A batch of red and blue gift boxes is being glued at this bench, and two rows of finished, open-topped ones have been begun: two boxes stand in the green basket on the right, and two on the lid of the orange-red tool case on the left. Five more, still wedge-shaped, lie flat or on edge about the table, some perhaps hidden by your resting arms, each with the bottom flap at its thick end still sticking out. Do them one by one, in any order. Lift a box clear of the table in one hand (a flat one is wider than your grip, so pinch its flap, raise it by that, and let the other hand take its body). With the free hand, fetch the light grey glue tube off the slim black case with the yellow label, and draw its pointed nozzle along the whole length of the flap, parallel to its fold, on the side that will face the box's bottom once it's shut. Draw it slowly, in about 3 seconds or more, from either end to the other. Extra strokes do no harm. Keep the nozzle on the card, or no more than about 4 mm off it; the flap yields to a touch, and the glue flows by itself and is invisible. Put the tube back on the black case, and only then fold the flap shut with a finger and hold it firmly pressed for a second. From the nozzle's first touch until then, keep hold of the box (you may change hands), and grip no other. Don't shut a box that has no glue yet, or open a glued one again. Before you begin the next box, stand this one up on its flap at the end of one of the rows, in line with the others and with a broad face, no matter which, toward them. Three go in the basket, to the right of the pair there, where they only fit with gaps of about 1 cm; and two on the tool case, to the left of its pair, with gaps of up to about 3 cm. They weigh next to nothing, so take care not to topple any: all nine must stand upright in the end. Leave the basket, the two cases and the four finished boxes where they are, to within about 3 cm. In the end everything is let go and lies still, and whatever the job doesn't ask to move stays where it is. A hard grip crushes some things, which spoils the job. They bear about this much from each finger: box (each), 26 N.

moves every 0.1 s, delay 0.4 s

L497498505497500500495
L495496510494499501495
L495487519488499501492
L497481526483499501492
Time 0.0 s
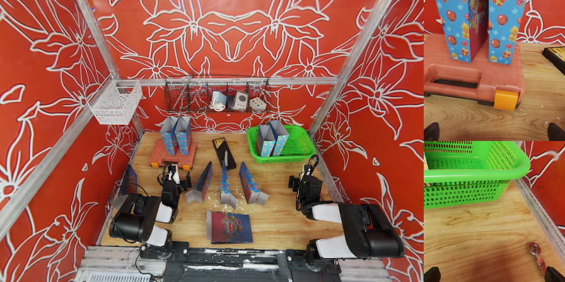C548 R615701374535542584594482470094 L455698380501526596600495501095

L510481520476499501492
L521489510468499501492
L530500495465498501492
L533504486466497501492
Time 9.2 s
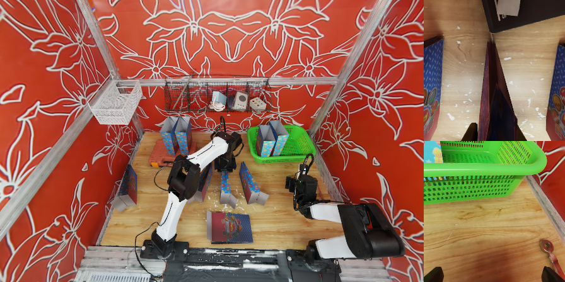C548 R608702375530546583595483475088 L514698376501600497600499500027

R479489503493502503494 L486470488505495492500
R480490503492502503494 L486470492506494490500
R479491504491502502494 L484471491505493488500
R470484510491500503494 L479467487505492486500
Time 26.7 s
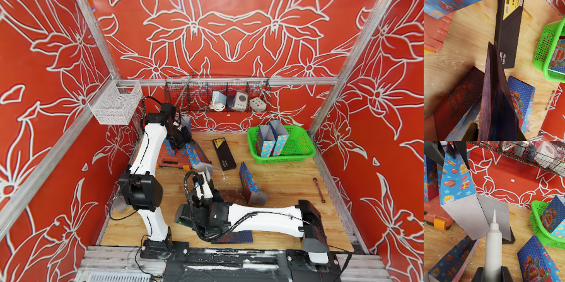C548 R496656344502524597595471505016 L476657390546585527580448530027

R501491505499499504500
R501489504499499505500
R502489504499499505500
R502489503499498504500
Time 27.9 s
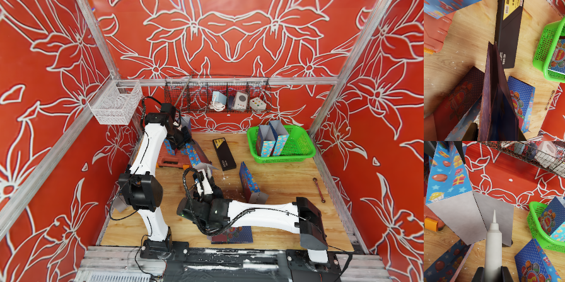C548 R497660349504523597594467504016 L476657390546585527580448530027

R499498501
hold
hold
hold
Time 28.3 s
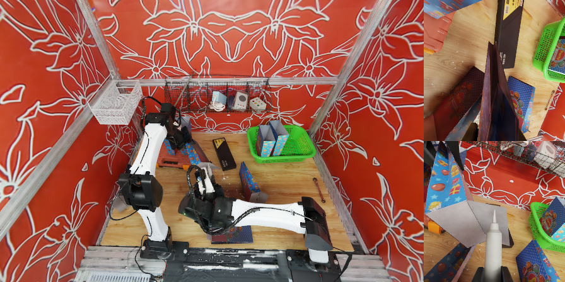C548 R498656349502524597595470505016 L476657390546585527580448530027

hold
R500502500
R500502500
R501503501
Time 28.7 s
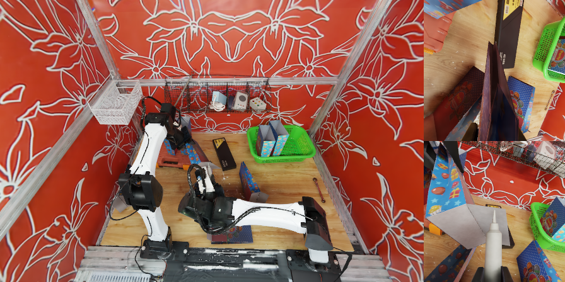C548 R497656349502524597596472505016 L476657390546585527580448530027

R501504502
R503507503
R504510504
R505512504
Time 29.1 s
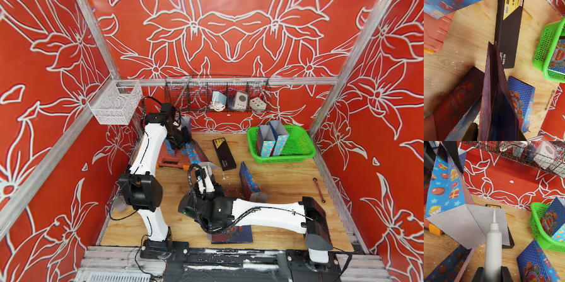C548 R498656349502524597596472505016 L476657390546585527580448530027

R505511504
R504507503
R504506503
R504506503
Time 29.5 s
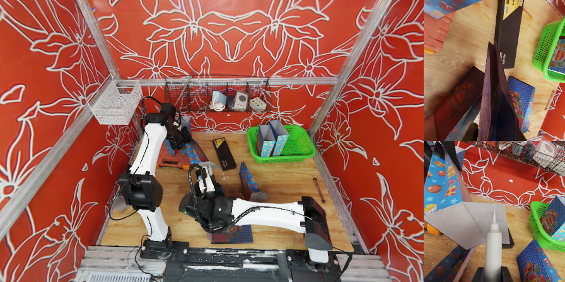C548 R498658350503524597596471504016 L476657390546585527580448530027

R505507503
R505507504
R505507504
R504507503
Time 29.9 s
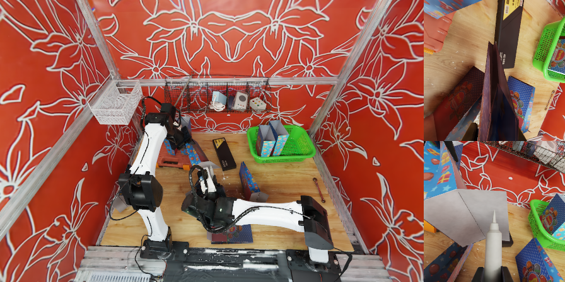C548 R500661352504524597595470504016 L476657390546585527580448530027

R504507503
R504507503
R504507503
R505507503
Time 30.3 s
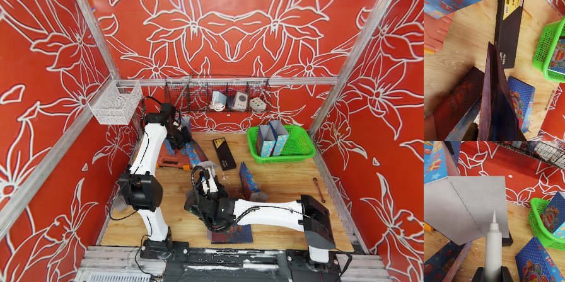C548 R501664353504524597595470504016 L476657390546585527580448530027

R505507503
R505507503
R504507503
R504507503
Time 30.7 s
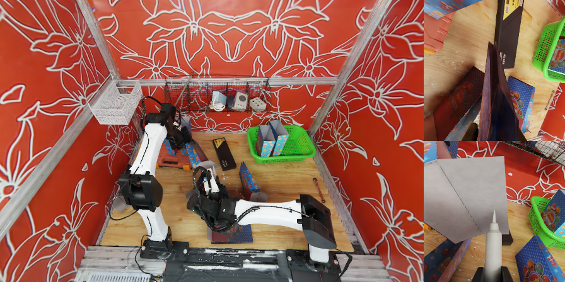C548 R502667354504524597595470504016 L476657390546585527580448530027

R504507503
R504507503
R504507503
R505507503
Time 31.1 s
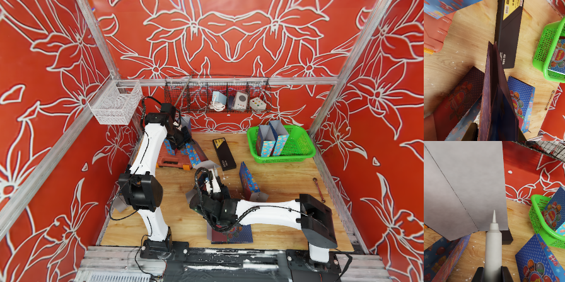C548 R504670355504524597595470504016 L476657390546585527580448530027

R505507503
R505506503
R504506503
R505507504
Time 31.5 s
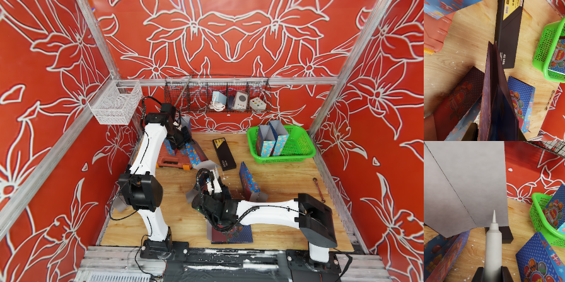C548 R505672356504524597595470504016 L475657390546585527580448530027

R505507504
R505507504
R504507503
R505507503
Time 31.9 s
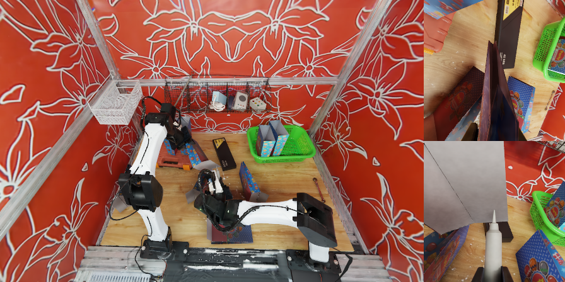C548 R507675358504524597595470504016 L475657390546585527580448530027

R505508503
R504506502
R503506502
R503507502
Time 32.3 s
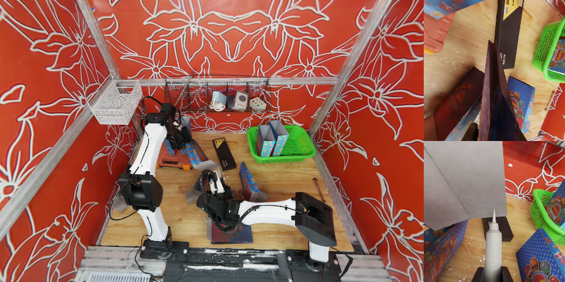C548 R508678359504524597595470504016 L475657390546585527580448530027

R503506502
R504507501
R503506501
R503506500
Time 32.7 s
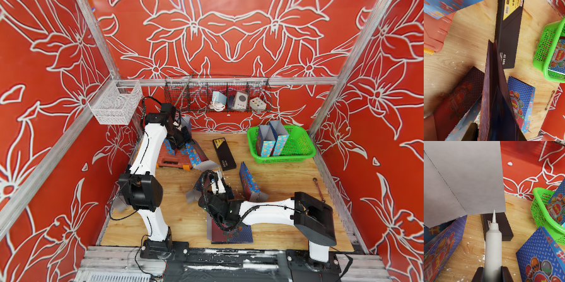C548 R509680360504524597596471504016 L475657390546585527580448530027

R502505500
R501504499
R501504499
R501505499
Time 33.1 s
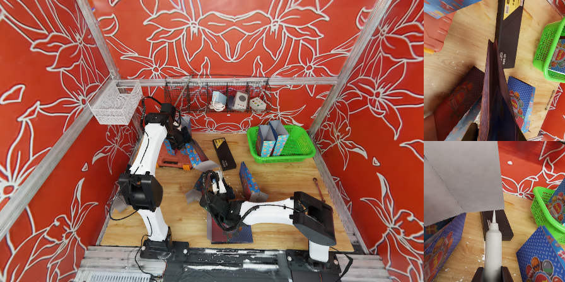C548 R510680360504524597596471504016 L475657390546585527580448530027

R501503499
hold
hold
hold
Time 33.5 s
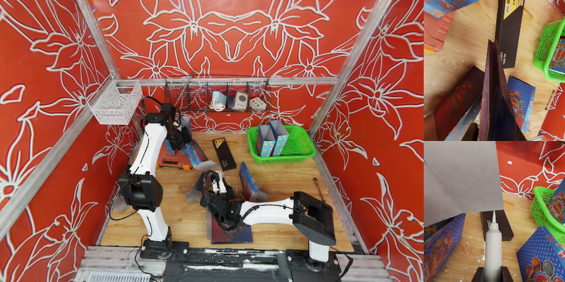C548 R510681360503524597596471504016 L475657390546585527580448530027

hold
hold
R503502496
R506504493
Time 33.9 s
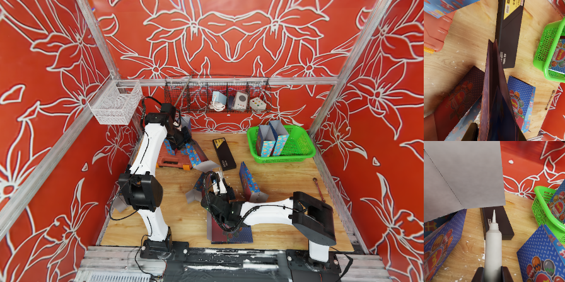C548 R510682360503524597596471505016 L475657390546585527580448530027

R512511495498499503500
R517515499496499506500
R519511513492499509500
R519505527489498512500
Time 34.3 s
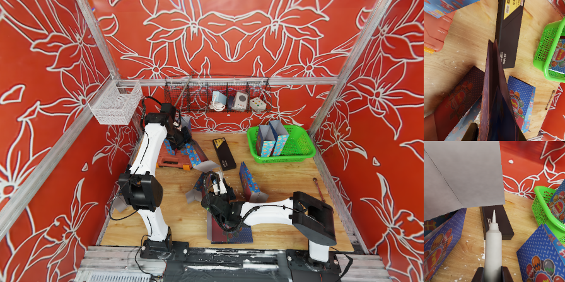C548 R511682360503524597595470505016 L475657390546585527580448530027

R515500529490498512500
R513496529489497510500
R508495528487495508500
R508492530486494507500
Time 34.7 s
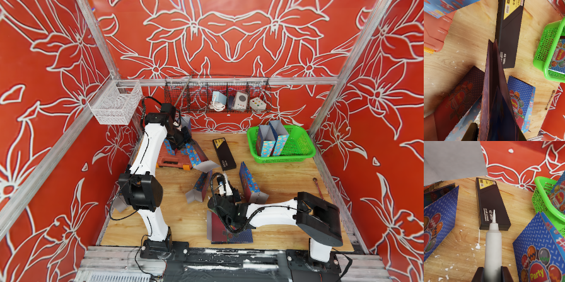C548 R517687361501529596596473507016 L475657390546585527580448530027

R503491522489495506500
R500491525489496505500
R498494528487495504500
R498494535485495504500
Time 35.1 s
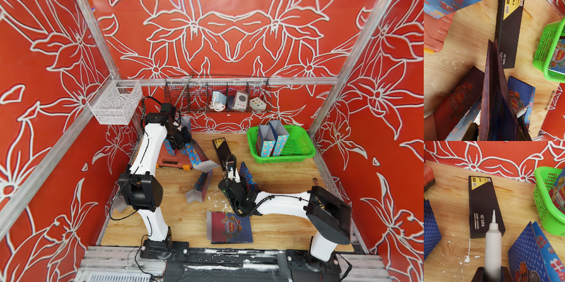C548 R524685372498539592598484509016 L475657390546585527580448530027

R499505541484497502500
R495522540482496499500
R490533535481495498500
R486540531482496497500
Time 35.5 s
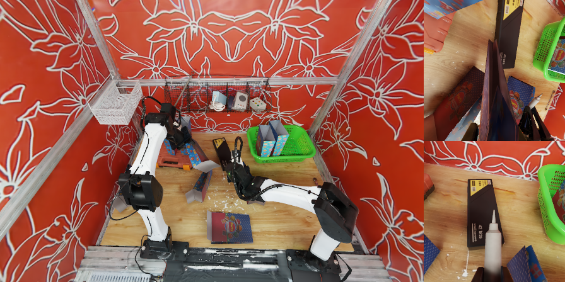C548 R527677384493547588599495511016 L475657390546585527580448530027

R483540529484496498500
R483540530485497499500
R489533519488498499500
R489535518489499499500
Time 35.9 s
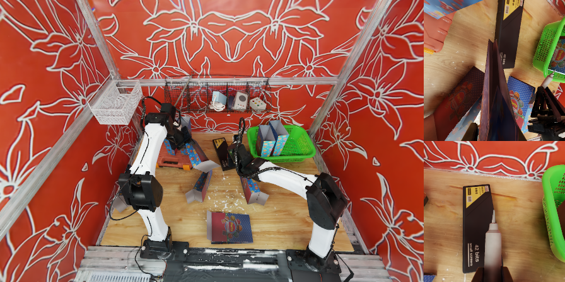C548 R527680398492558581599498512016 L475657390546585527580448530027

R486537518490499499500
R482539524490500500500
R486546519490500499500
R492546512491501498500
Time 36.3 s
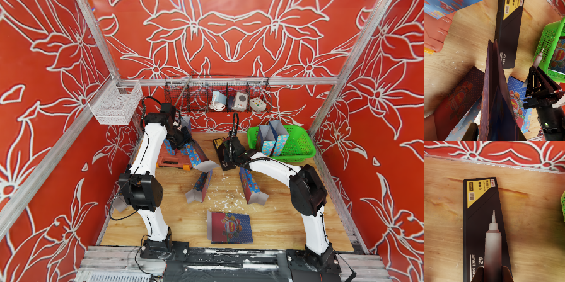C548 R523688407491566574599499513016 L475657390546585527580448530027

R495542507493500499500
R495531505495500499500
R496526504496500500500
R496523504
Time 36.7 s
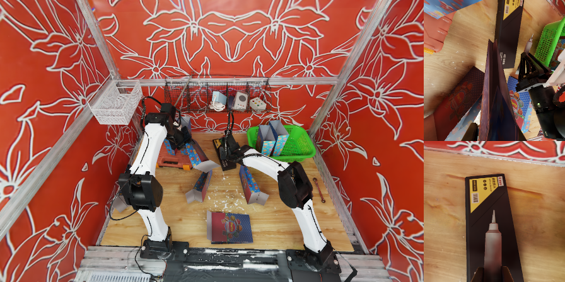C548 R519695414490570571599500514016 L475657390546585527580448530027

R496523503
R496524503
R497525503
R498526502
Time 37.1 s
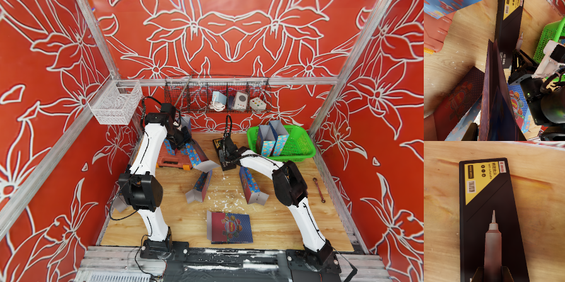C548 R518702414491573568599499514016 L475657390546585527580448530027

R498528501
R499529500
R499529500497501499500
R500527499497501499500
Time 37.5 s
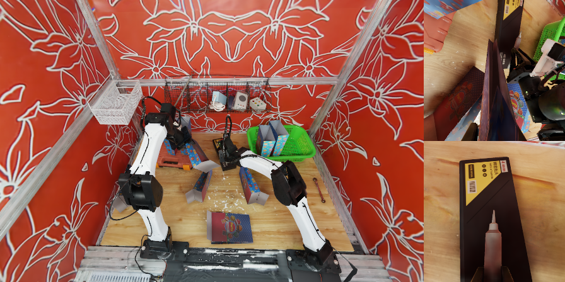C548 R518704415490572569599500515016 L475657390546585527580448530027

R500524499497501500500
R500523499497501500500
R500521499
R500520500
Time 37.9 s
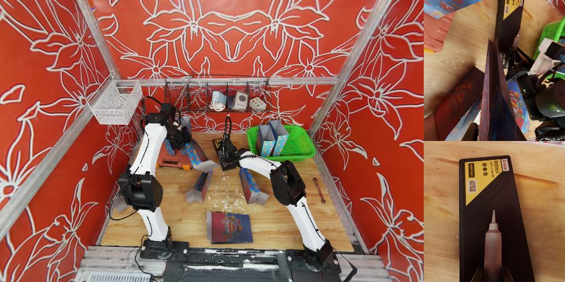C548 R517705416490572569599500515016 L475657390546585527580448530027

R500519499
R500514499
R500505500
hold
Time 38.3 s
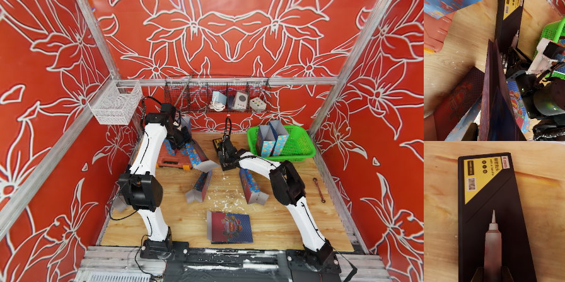C548 R517707416490572569599501514016 L475657390546585527580448530027

R500498501
hold
hold
hold
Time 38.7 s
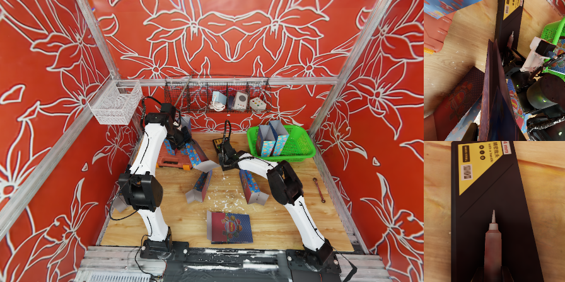C548 R517711415490574567599501514016 L475657390546585527580448530027

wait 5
R500498500500500500532
R500498500500500500532
R500499500500500500520
hold
R498499499
R498499499
R498499499
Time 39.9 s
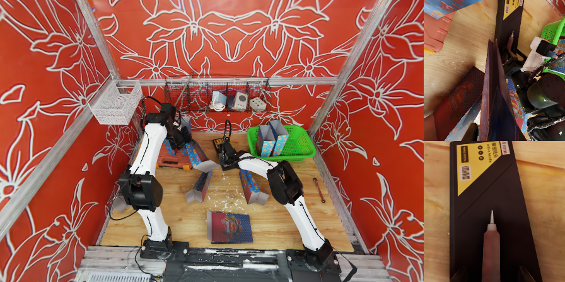C548 R518711415491574567599501513047 L475657390546585527580448530027

R499494499
R500489499
R501475498
R501463497
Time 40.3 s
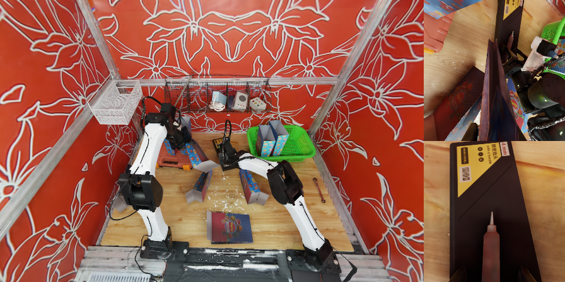C548 R518711416490574567599501513048 L475657390546585527580448530027

R503453492501498501500
R506444487502496504500
R507445485503495505500
R508446480503492507495 L502498498501500499500
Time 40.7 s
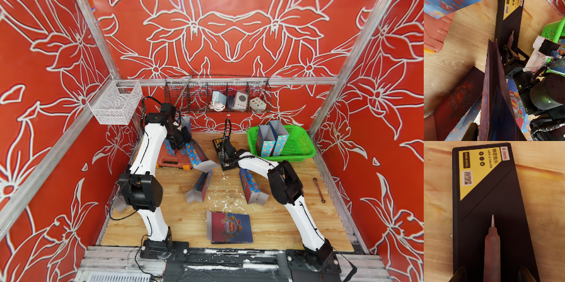C548 R518709416491574567599501513048 L475657390546585527580448530027

R510452477502490508495 L504497497503499498500
R512457474502489508492 L505495495504498497500
R507465482503491507492 L504494494503498497500
R504461482504491509492 L504487492507497494500
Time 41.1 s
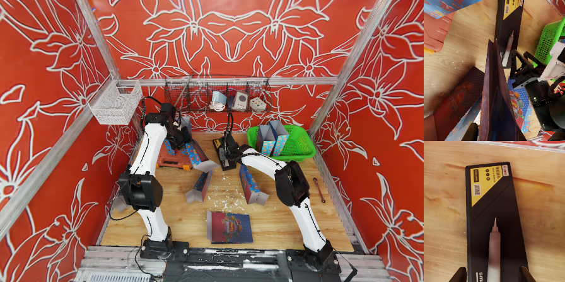C548 R518694413485572567598505517046 L476657390546585527580448530027

R503459480504489510492 L505486490509496492500
R507456474504488510492 L506486487511496490500
R505460482504490509492 L504484493510496492500
R503457481505490510492 L503485501511496490500
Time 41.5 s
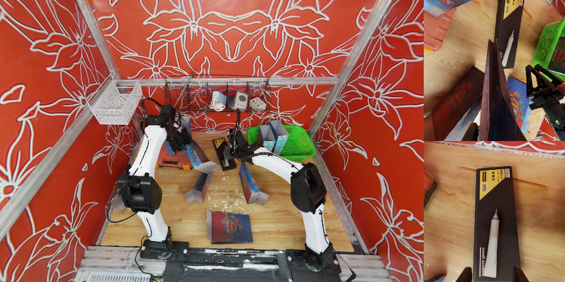C548 R522686407476572566597511523037 L476657390547584528579446530027

R502459478504489510492 L501488506512495489500
R505459472502487510492 L500492505512494487500
R504465478502490509492 L501489505511496490500
R502462477502489509492 L504485514513496489500
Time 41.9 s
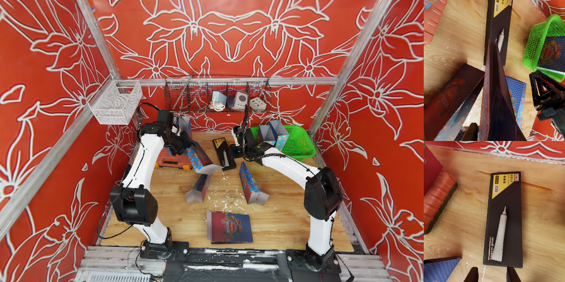C548 R524676401465568564593518531025 L477655385552578536574438528027

R500465474500488509494 L506485522515496488500
R499463471498486510495 L506490525515495486500
R500470476499489508495 L504489519512496489500
R493464480499489509495 L507485527514496489500
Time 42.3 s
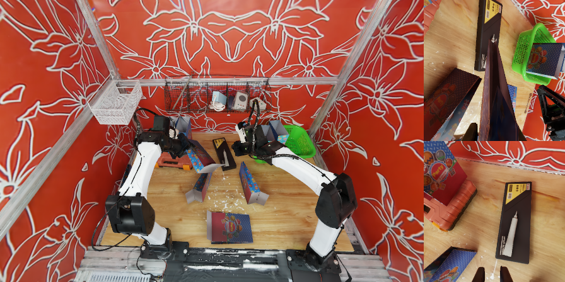C548 R525663396452561562587527540013 L477655386558568545565429525027

R485457483499488511500 L509482535516495488500
R481452484499487512500 L511487540516495487500
R477460489498489511500 L511491538514496488500
R476478494495491508500 L510493535512497490500
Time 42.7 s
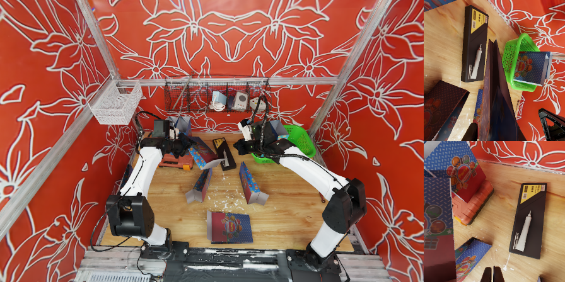C548 R525657391443559556581535547002 L479657391562560551557421523027

R476493498493493506500 L510491528510498491500
R480500498492494504500 L511490522509499493500
R483498496494495504500 L510492517508499494500
R486494494496496503500 L509494512506500496500
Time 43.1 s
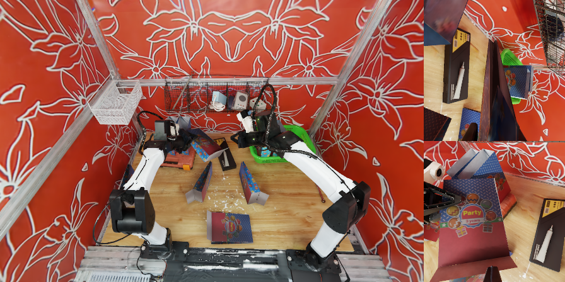C548 R519641389431550552572542556000 L480656401564547561548414517027

R487494494497496503500 L507496509505500497500
R487495495497496502500 L506497507504500497500
R487498497497497502500 L506497505503500498500
R487500497497497502500 L506499504503500498500
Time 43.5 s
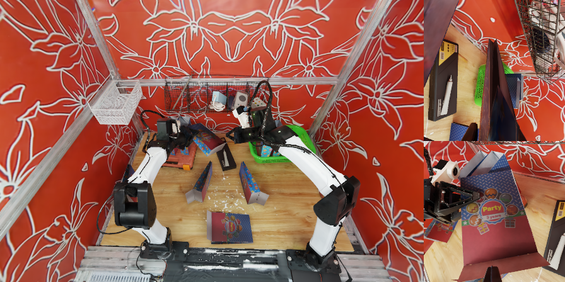C548 R514639391426549546568548556000 L482654408565539565542410511027

R487500497497497502500 L506500504
R489499497498497502500 L505500504
R491499496499497501500 L505501504
R494500495 L505500503
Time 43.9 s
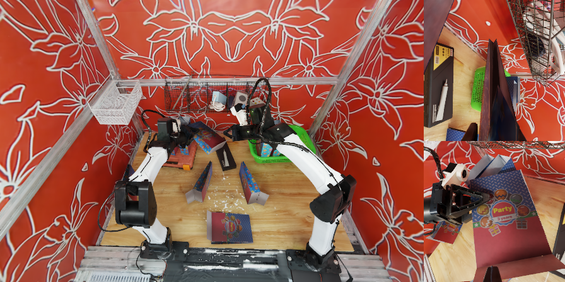C548 R512637391425548545566550556000 L482654409565537566541409510027

R494500495 L505499502
R494501495 L505499502
R495502495 L505499502
R495502496 L504500501
